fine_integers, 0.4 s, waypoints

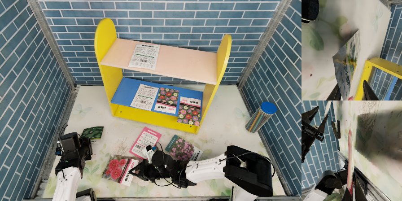R 130 132 89, 11 89 -45, -6 -45 -89, 5. L 271 358 92, 74 5 -67, 66 8 74, 34. Camera -123 61 882, 64 -1 -77, -1 -100 1
13004,13207,8874,-20337,1351,-721,452,27071,35784,9150,16365,18150,7826,3388

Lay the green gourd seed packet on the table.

12719,13197,6959,-19959,915,-622,1954,25197,35848,4520,16763,18472,7605,4989
